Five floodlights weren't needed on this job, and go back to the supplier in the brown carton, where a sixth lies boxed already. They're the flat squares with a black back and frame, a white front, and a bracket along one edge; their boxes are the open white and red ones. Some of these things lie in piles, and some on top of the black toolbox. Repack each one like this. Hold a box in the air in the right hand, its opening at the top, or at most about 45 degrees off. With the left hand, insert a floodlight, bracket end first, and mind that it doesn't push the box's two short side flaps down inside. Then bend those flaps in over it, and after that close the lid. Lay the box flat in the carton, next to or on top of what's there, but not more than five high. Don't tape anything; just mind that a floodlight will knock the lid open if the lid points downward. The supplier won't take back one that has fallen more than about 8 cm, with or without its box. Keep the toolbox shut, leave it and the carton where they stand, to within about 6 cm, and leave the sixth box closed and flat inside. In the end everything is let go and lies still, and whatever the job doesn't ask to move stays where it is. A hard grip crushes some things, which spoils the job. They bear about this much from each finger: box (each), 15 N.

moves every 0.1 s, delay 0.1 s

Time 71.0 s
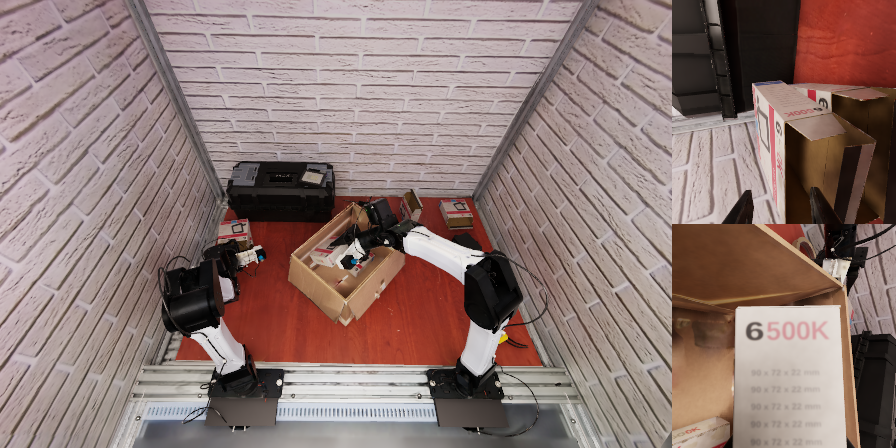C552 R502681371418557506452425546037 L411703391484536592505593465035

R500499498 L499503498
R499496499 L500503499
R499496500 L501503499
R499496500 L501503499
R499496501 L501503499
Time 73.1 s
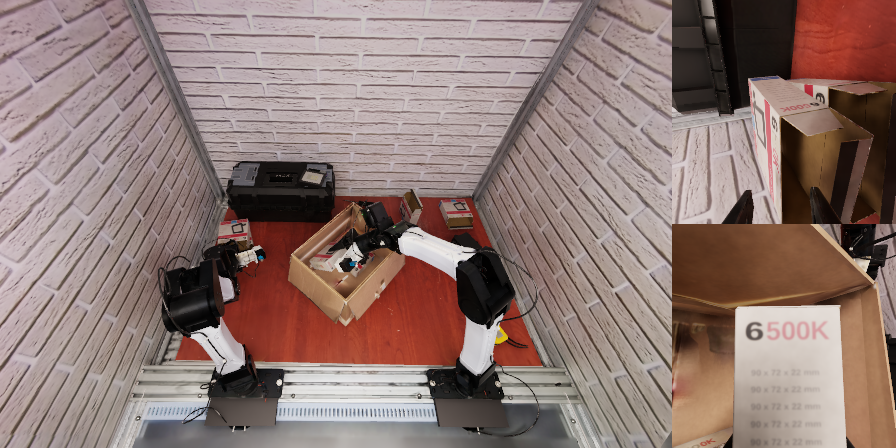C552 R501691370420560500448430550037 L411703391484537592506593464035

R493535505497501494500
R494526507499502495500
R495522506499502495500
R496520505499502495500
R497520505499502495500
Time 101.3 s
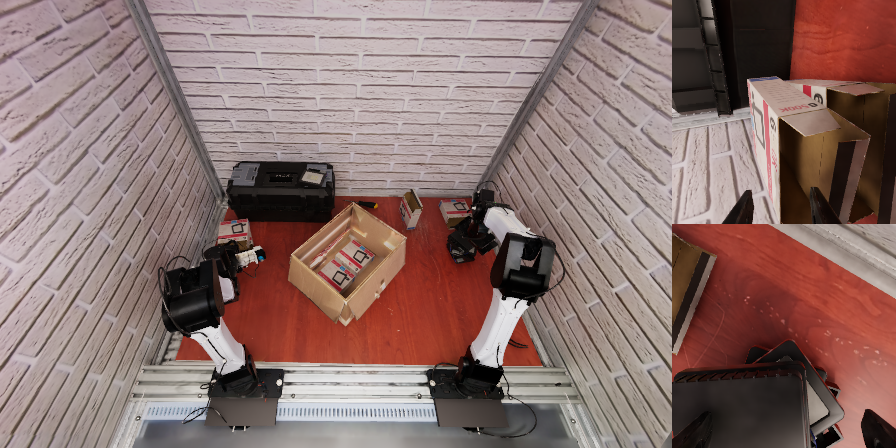C552 R629707399527594522552505415089 L411704391484537592506593464035

R501466518514499499500
R502473515512499499500
R503484511508500499500
R502495507504500500500
R502500503
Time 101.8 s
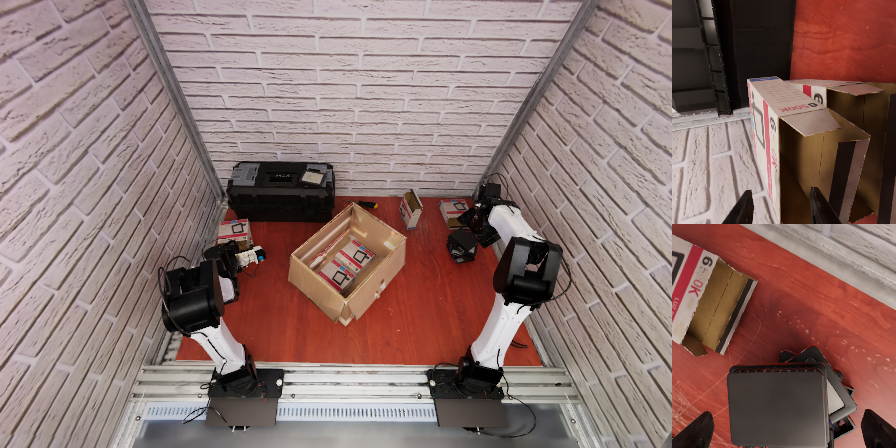C552 R629698403527590534553515417089 L411704391484537592506593464035

R501502501
R501502500
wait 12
R499507501499499499500
R499512502499498499500
R498517503499497499500
R498521503499497499500
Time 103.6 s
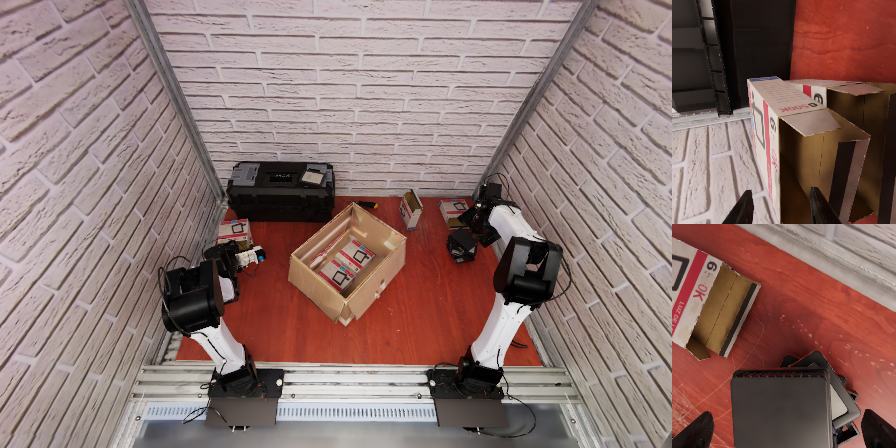C552 R630699404527590535554516417089 L411704391484537592506593464035

R496523502499497500500
R496521502499497500500
R496518502500497500500
R495513502
R495513501
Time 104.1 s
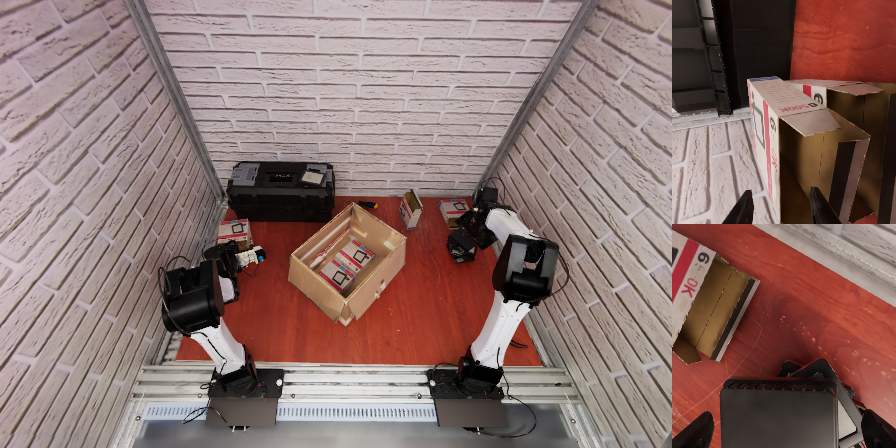C552 R630704405527590535556515418089 L411704391484537592506593464035

R495514501500497500500
R494516501499497500500
R494517500499497500500
R494514501
R494511499
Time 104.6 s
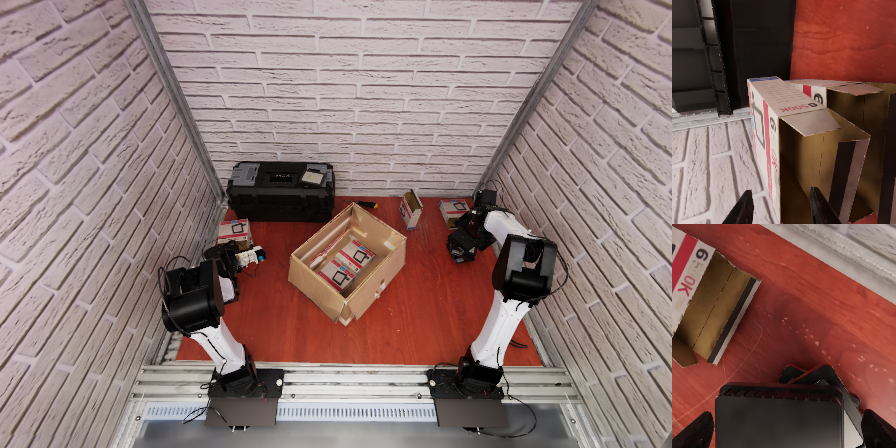C552 R630707405527589536557515419089 L411704391484537592506593464035

R495508500
R495508499
R495508498
R494508498
R495507498
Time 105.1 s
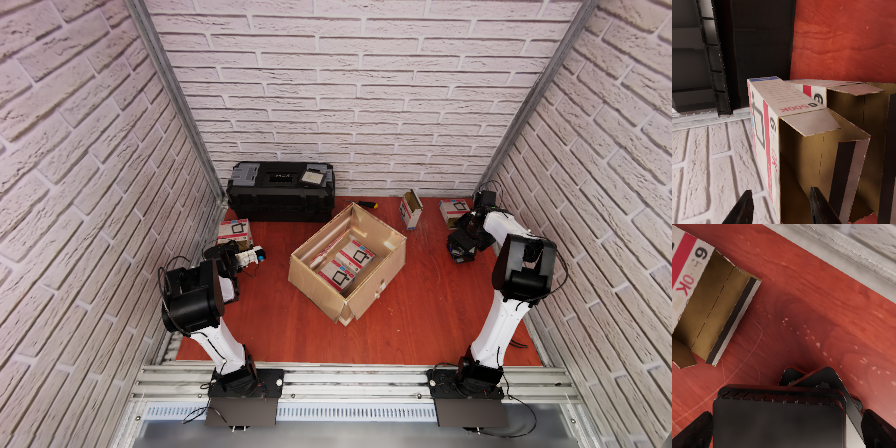C552 R630708405527589536557515420089 L411704391484537592506593464035

R496505499
R497502501
R498501500
hold
hold
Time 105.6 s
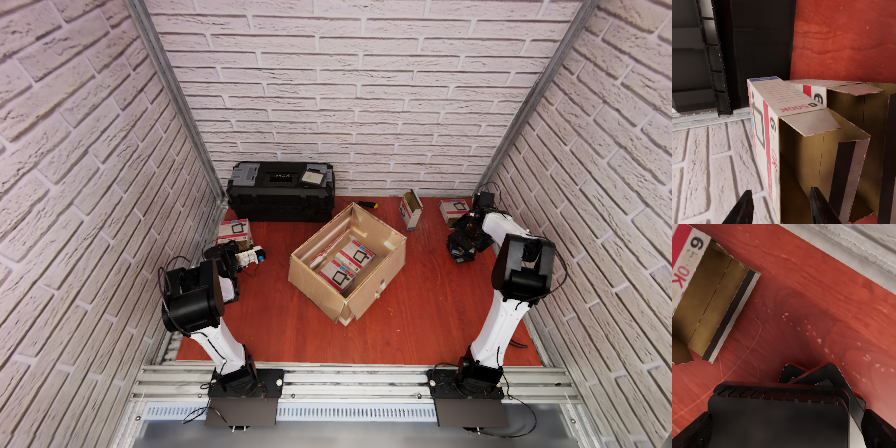C552 R629709405526589536558515420089 L411704391484537592506593464035

R498501501
R497501503
R495501505
R495501507
R496501505
R498501502
hold
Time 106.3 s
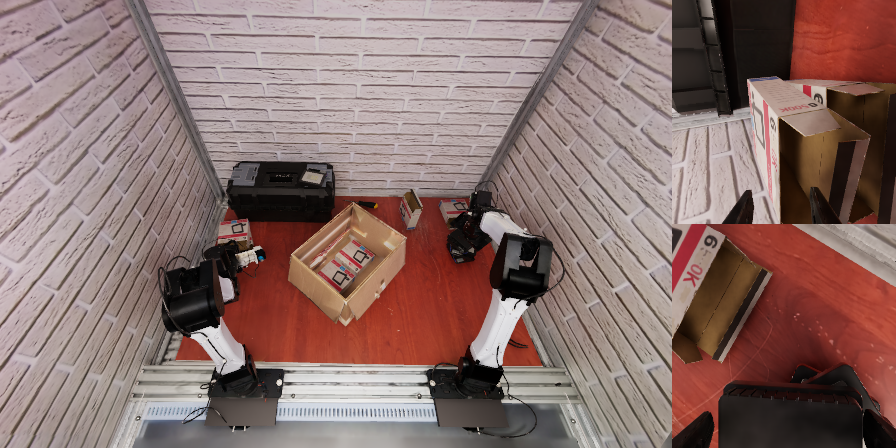C552 R628709407526589537559516421089 L411704391484537592506593464035

hold
R499503500496501499500
R499505500494501497500
R499507500492501496500
R499509497491501495500
R500512494489501495500
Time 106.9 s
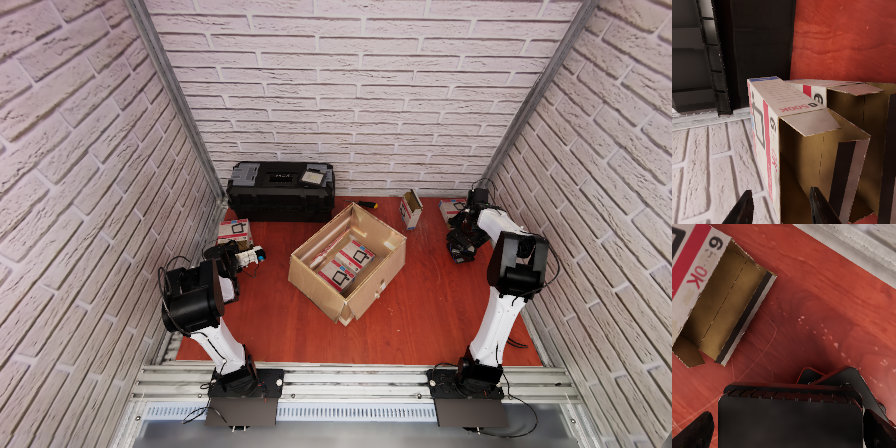C552 R627709410529589534560511420089 L411704391484537592506593464035

R501514491488501494500
R502515489488501494500
R502514487489501496500
R502514486491502498500
R502513485491502499500
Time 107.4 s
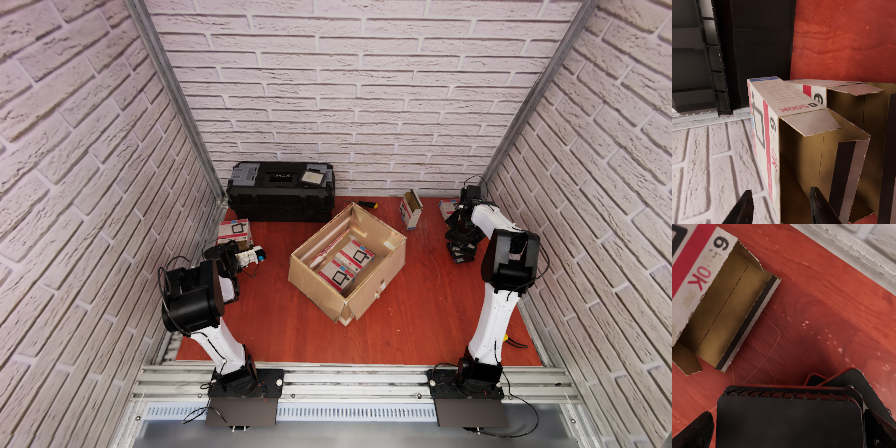C552 R627710411535589530560503420090 L411704391484537592506593464035

R503513485492501499500
R503513486492501500500
R503513486493501500500
R502512487493501500500
R501512487493501500500
R501506490495501500500
R501500494496500500500
R501494497498500500500
R501488500500500500500
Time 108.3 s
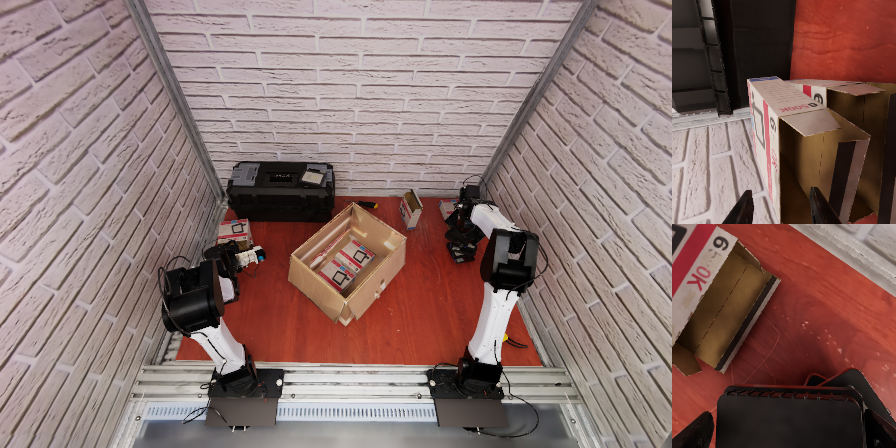C552 R627710411535589529560502420090 L411704391484537592506593464035

R503482494503500503492
R505475489506501506492
R506469484508500508495
R508462481510501510500
R507465487509500507511
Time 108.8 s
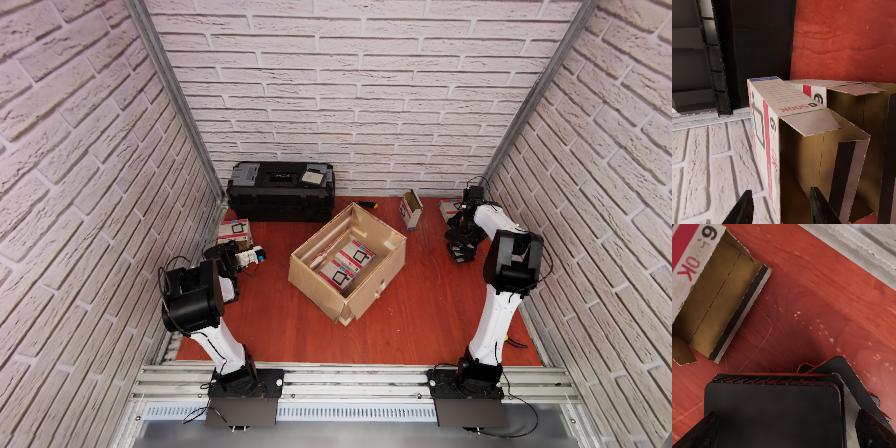C552 R627708406529591529559507419082 L411704391484537592506593464035

R504469496509500504511
R500474504509498502506
R499474507509498501500
R500472508509498500500
R501470509509499499500
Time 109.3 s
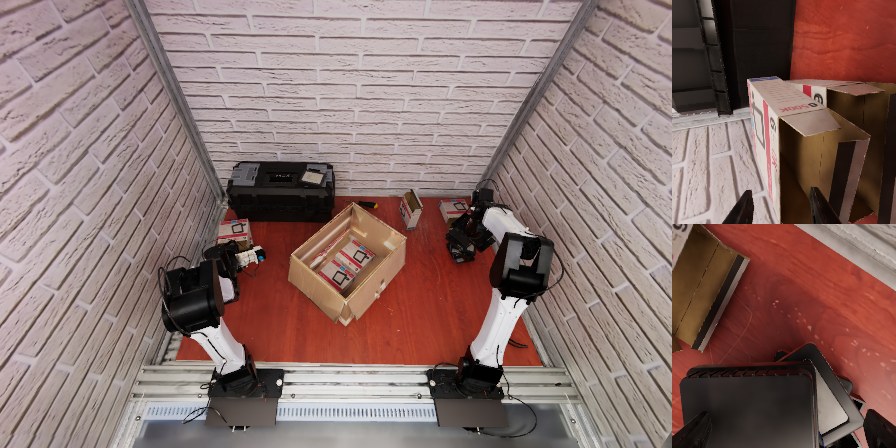C552 R628707403525593528558509419092 L411704391484537592506593464035

R502472508509499498500
R503478507507500498500
R502487506505500499500
R502498503
R501503502
